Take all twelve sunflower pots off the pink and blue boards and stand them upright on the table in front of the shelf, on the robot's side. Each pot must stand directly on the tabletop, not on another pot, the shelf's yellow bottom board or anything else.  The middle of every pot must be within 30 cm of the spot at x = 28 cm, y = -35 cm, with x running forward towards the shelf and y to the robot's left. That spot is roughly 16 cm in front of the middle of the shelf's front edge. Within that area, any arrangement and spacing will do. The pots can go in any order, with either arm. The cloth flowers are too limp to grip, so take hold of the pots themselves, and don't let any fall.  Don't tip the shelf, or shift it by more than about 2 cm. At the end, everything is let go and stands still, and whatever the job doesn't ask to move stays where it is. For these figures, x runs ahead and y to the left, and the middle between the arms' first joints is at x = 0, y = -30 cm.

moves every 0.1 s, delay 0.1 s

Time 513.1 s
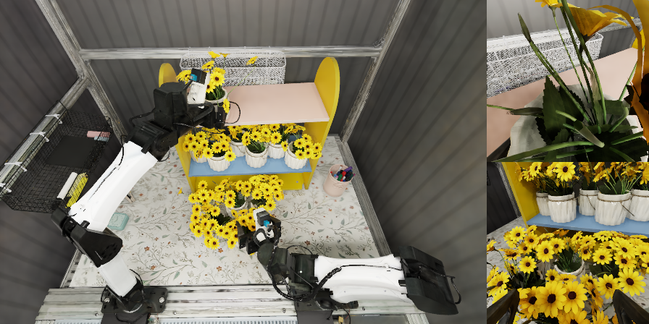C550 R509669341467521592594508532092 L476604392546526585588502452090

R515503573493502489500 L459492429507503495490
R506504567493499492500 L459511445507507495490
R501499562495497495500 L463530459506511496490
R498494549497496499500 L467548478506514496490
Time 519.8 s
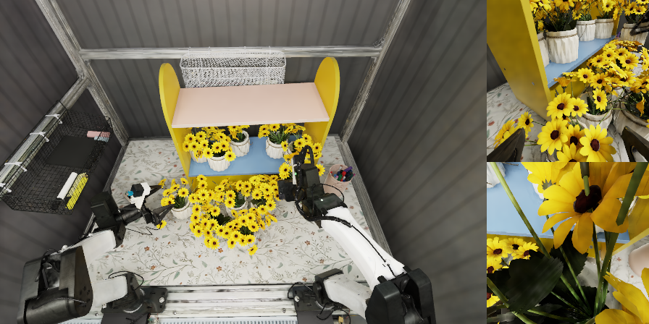C550 R546675368492567574599501510090 L432675359576517562562506422092

R500538509513491502490 L522497514491471498500
R493534514516492502490 L516500518492469498500
R490514519518494503490 L512500520494467499500
R492494523520496503490 L510499520496466499500
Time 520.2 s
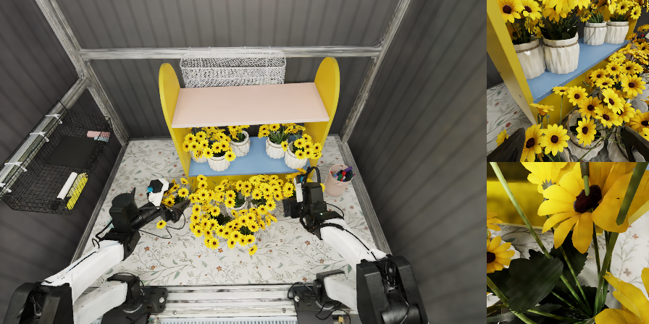C550 R550699363488572568599502516090 L445672360565522573575502433092

R493474526522498503490 L510496520497466500500
R494467525521498503490 L511491523499465500500
R495470519517498502490 L513483525501463499500
R496475514514498501490 L515481525502461499500
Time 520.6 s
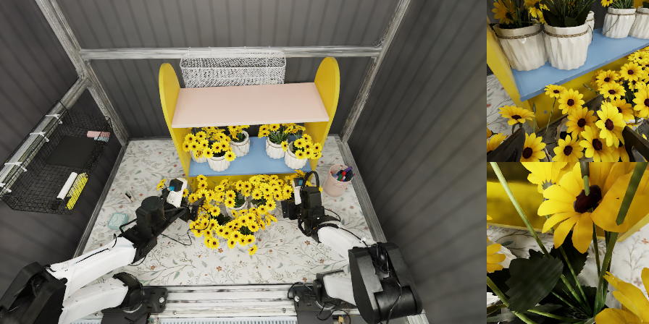C550 R549701366486567573599502517090 L456676363545530584588502452092

R497478511512499501490 L519481524502458498500
R497479510511499501490 L522483524502455498500
R497480509510499501490 L523484521501454498500
R497482508509499501490 L521487517501454498500
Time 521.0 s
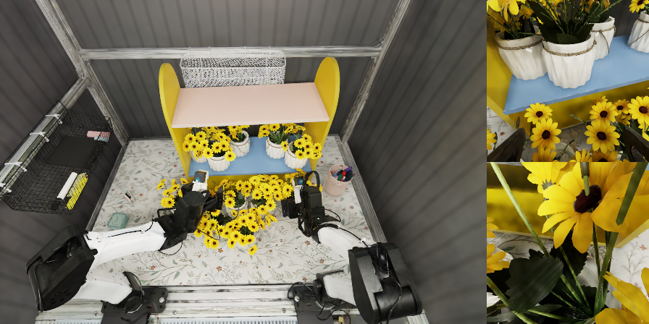C550 R549699368485564575598502518090 L470673370516531594598503482092

R498485507507499501490 L512490511500459499500
R498491504504499501490 L506495506500464501500
R499497502 L497500500499471503500
L495501497499477504500
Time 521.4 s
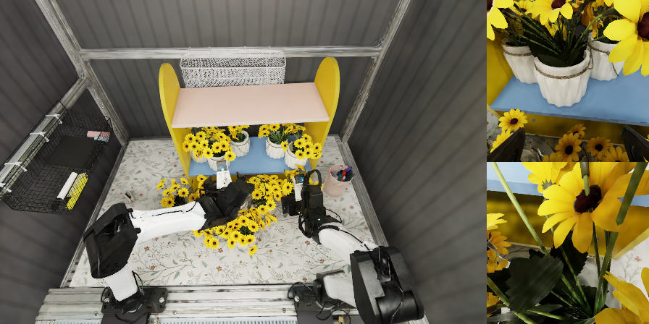C550 R548695370484559579598501519090 L482669377484533593599499517092

L492502494499483505500
L493500493500488505500
L493499493501491505500
L495497494501493504500
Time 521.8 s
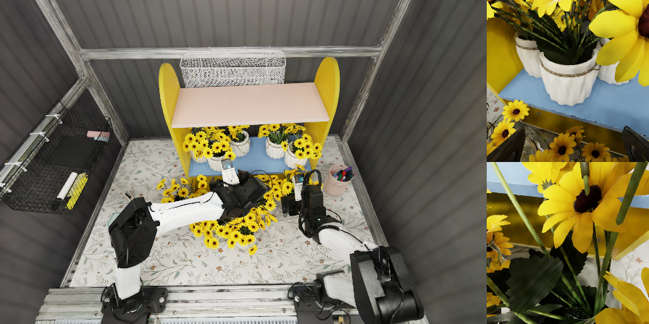C550 R548695370483559579598502519090 L483670377470535589595500532092

L496496495502495504500
L496495496502497504500
L496496496502498504500
L498495497502498504500
